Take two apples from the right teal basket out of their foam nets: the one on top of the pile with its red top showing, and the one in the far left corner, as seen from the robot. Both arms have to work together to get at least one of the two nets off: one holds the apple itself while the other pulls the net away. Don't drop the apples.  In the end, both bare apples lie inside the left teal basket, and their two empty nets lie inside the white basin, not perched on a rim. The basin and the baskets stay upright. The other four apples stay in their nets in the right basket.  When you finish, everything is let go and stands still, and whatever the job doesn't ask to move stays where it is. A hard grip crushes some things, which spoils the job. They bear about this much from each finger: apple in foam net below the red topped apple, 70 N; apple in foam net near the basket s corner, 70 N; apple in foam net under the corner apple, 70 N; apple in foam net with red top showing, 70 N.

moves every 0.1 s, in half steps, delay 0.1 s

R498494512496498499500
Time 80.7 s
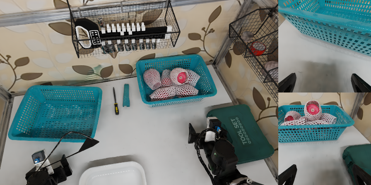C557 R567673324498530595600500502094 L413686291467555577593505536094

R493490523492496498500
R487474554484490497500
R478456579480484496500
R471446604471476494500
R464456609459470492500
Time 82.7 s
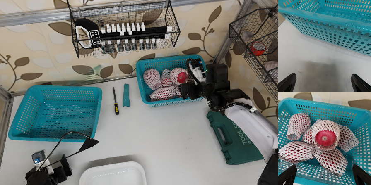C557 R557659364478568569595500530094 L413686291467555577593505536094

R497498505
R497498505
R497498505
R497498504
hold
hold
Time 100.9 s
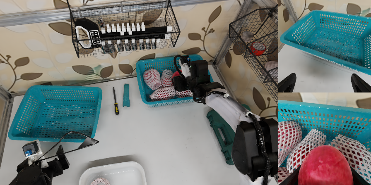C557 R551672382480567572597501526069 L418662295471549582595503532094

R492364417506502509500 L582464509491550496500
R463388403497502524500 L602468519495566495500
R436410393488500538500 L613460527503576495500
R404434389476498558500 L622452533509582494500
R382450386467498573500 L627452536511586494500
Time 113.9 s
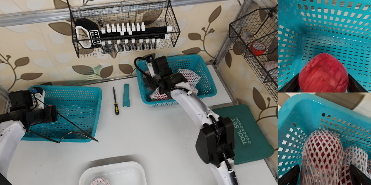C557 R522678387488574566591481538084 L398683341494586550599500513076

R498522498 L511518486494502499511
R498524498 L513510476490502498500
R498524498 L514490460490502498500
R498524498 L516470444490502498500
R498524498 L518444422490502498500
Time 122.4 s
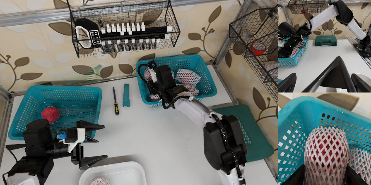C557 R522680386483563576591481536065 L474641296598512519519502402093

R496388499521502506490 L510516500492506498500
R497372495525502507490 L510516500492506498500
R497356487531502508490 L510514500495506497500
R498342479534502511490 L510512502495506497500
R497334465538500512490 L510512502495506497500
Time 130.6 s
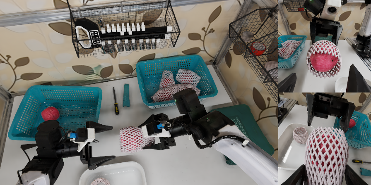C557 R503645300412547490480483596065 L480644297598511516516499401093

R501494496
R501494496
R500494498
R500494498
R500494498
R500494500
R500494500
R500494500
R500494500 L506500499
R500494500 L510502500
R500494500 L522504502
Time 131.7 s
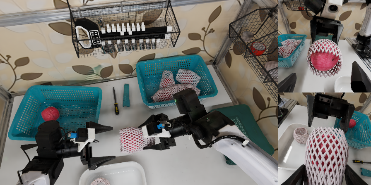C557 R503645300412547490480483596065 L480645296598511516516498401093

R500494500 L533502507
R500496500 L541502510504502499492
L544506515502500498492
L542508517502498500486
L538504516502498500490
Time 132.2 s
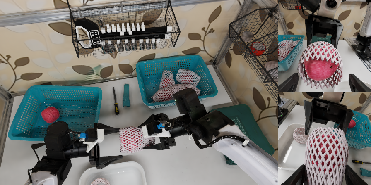C557 R503645300412546490480483596065 L487646296598512514515498401083

L534502515502496498495
L531500517
L531502519
L529504516
R500496500 L526504513
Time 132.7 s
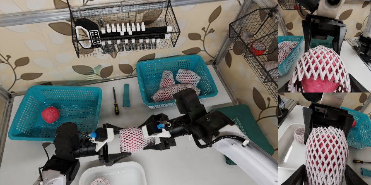C557 R503645300412547489480483596065 L493647297598511515516499401076

R498496502 L524502513
R498496502 L518498512
L516498511
L513498509502500500492
L511498508502500500492
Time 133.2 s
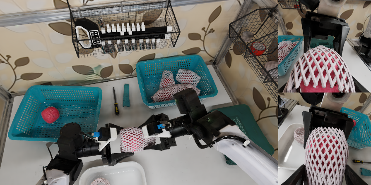C557 R503645300412547490480483596065 L494647298598511516516498401075

L509498508502500500483
L507498507502500500483
L507498507502500500483
R497498504 L505498507502500500492
R497498504 L507498507502500500492
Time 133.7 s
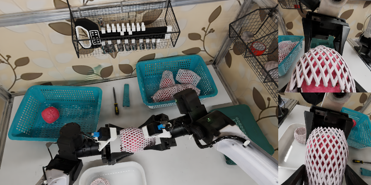C557 R503645300412547489479483596064 L494647298598511516516498401072

R497498504 L507498507502500500492
R497498504 L506498509
R497498504 L506498509
R497498504 L507498507
R498498502 L506498509
R497498504 L506498509
R498498502 L507498507
L507498507
L507498507
L507498507
L507498507
R502500502 L507498507
R505500503 L507498507
R516504503 L507500506
R526506503 L505500505
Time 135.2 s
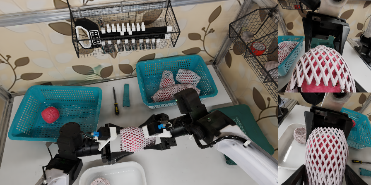C557 R503644300412547490479482596064 L494647298598511516516499401072

R544510505 L505500505
R558514506 L505502503
R575520505 L502504502
R588526508495502495490 L496508499
R594530511496506491490 L487512502
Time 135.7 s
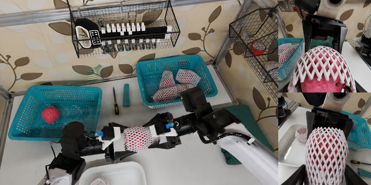C557 R508643301411543488478480595064 L497645298598511516516502401072

R590530510495504493490 L484512499494502501490
R569526502495502493490 L471510502492500500490
R555522499493500494490 L458506504492500500490
R529522486491498494490 L434496511489490504490
R515526477487498491490 L414486519488482508490
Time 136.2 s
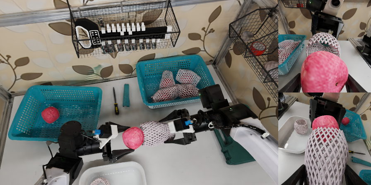C557 R521644305410543493481475595064 L493648300597514519519497402072

R497540456482498488490 L394476529482464517490
R483548441482500486490 L380460537483452523490
R460560416481502482490 L373454543479440531490
R447566410482506478490 L368464545475434534490
R438572412485510474490 L364478546468430536490
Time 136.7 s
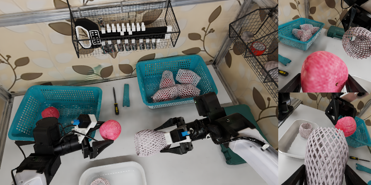C557 R515645295410542489476474593064 L472648307586531541547484413072

R436576422487516473490 L360488545464428538490
R435580430490520471490 L360492547462426537490
R434582433490524471490 L360492547462424535490
R443578448491526472490 L367506552460422535490
R451574461493526472490 L370528559458418534490
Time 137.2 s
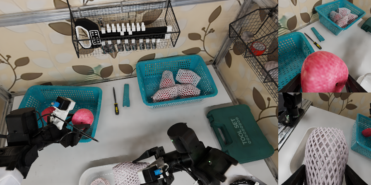C557 R497651272413547483469477592064 L448646317551560562583485446072

R470566486497528475490 L382544560459422532490
R484564499497526477490 L392546558463424531490
R503566515497524477490 L415532546472438527490
R512564521497520477490 L431516537481450521490
R516564520497518477490 L457498520493466513490
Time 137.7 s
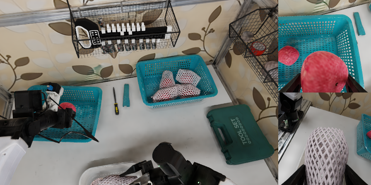C557 R489652265413548487474478594064 L429656328510583555599496489072

R519564516497514477490 L473486511500478508490
R520566514495514476490 L484480509505488503490
R520566512495512476490 L491476513508492502490
R520566512495512476490 L493474515510494500490
R520566512497512475490 L494472517510496500490
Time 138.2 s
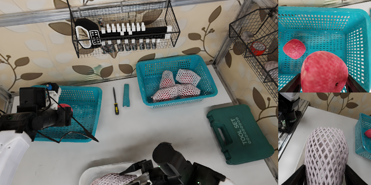C557 R489652265413548489475478594064 L426658328501586550600500499072

R520566512497512475490 L494472517510496500490
R520566512497512477490 L494472517510496500490
R522566513495510476490 L496474520510496500490
R522566513495510476490 L496474520510496500490
R522564513495510476490 L496474520510496500490
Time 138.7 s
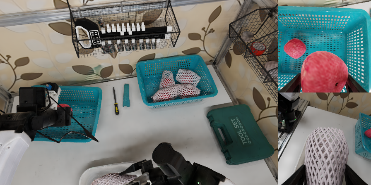C557 R488652265413548489476478594064 L426658328501586550600500499072

R522564513495510476490 L494476519510498500490
R522564513495510476490 L494478517510498500490
R522564513495510476490 L494478517510498500490
R522566513495510476490 L496478518510498500490
R521562508495510476490 L496480518510498500490
R517552508496508481490 L496478518510498500490
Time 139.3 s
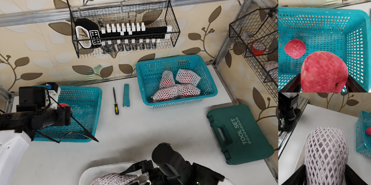C557 R489655266415551490476479595064 L426657328501586550600500499072

R513536507499506485490 L494478517510498500490
R511530506498504487490 L496478518510498500490
R511530504498504487490 L496478518510498500490
R511530504498504489490 L494478517510498500490
R509528504498504489490 L496478518510498500490
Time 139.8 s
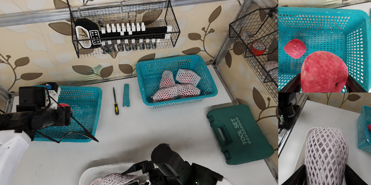C557 R490657266416553491477481595064 L426657328501586550600500499072

R509528504498504489490 L496478518510498500490
R509528504498504489490 L494478517510498500490
R511528506498504489490 L494478517510498500490
R511530506498504489490 L496486522510496500490
R509530504498502489490 L495496525508496500490
R509542504500502490490 L491516535506496499490
R509554504500502490490 L491534543506494499490
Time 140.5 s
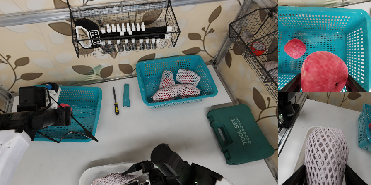C557 R490658266417554491477481596064 L426659328501587549600500499072

R511574504500502488490 L489548555506494499490
R509580508502502490490 L485554562508492500490
R506580511506502493490 L485554564510492500490
R503576513507502493490 L485550564512492500490
R499564514509502498490 L485536562514492501490
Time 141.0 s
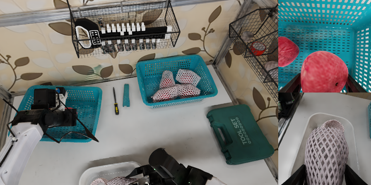C557 R492672265421560489476486596064 L425675333500590543600499501072

R497554516508502500490 L484526560516494501490
R497540514508502502490 L485512554518494502490
R497530514508502502490 L486506546518496502490
R498518512508502502531 L490494541516496501519
R500516510506500501532 L491490535516496501519
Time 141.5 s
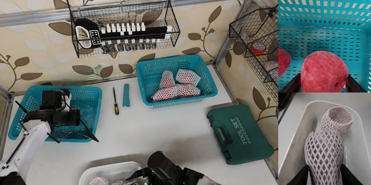C557 R492680266421560490476485596061 L425685337500590543600500502074

R507516506503500496518 L490488529514496501514
R514518503501500494500 L492490521510496500500
R520504502500500492500 L493482507508496500500
R526490501500500492500 L495472497506496499500
R536466501500500492500 L496450481506496499500
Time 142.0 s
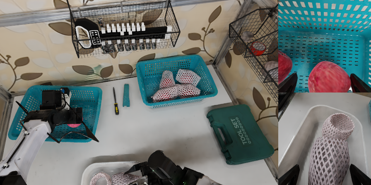C557 R491679267420559492477482596085 L424684339500589546600500502090

R542440503 L497428465506496499500
R548418504 L497404444506496499500
R555410503 L499390434508496500500
R560422496499496496500 L501390416506496501500
R561436490495494493500 L501402404
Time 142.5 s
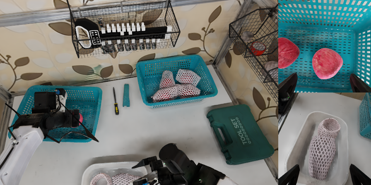C557 R499666270419559496480480596085 L425673331499588548600500502090

R550460486493494493500 L500418402
R538474485493492493500 L501432406
R526488485493492494500 L498452428
R515492487495494497500 L499466445
R508490489 L497482467
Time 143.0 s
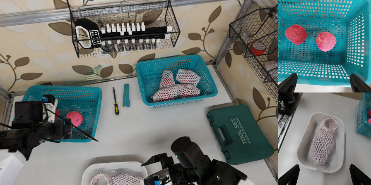C557 R506659269421561493478483596085 L426657315499587549600500502090

R504488493 L496492481
R503486495 L496494489
R503486495 L496492491
R503486495 L495490493
R503484495 L495490493
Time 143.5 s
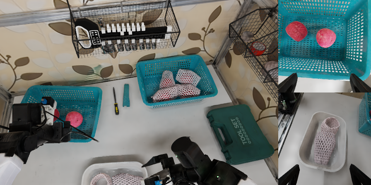C557 R507659269422562493478484596085 L426657313499588547600500502090

R503486495 L495490493
R503486496 L495490493
R501486496 L495490493
R501486496 L495490495
R501486496 L495490493
R501486496 L495490493
R501486496 L495490493
R501488496 L495490495
R502490498 L495490495
R502496498 L495488495
L495488495
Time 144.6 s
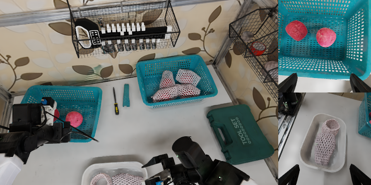C557 R507658268421561492477483596085 L426657313499588547600500502090

L495490495
L497490495
L497490495
L496488497
L496488497
L496488497
L496488497
L496488497
L496490497
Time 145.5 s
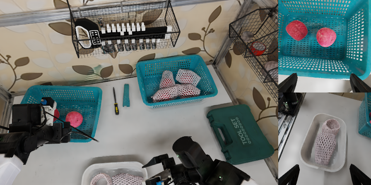C557 R507658268421561492477483596085 L426657312499588548600500503090

L496494497
hold
hold
hold
hold
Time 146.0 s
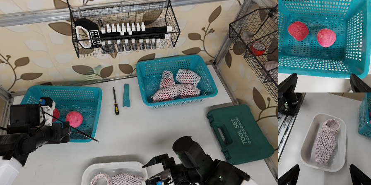C557 R507658268421561492477483596085 L426656312498588548600500503090

hold
hold
hold
hold
hold
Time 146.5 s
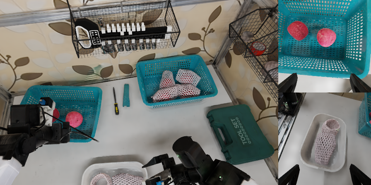C557 R507658268421561492477483596085 L426656312498588548600500503090

hold
hold
hold
hold
hold
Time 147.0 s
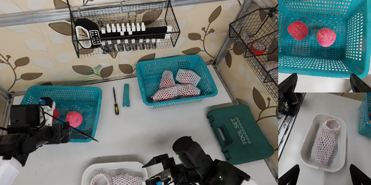C557 R507658268421561492477483596085 L426656312498588548600500503090

hold
hold
hold
hold
hold
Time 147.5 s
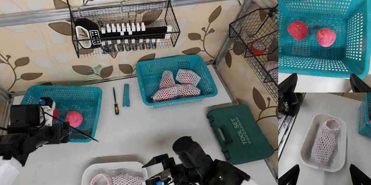C557 R507658268421561492477483596085 L426656312498588548600500503090

done
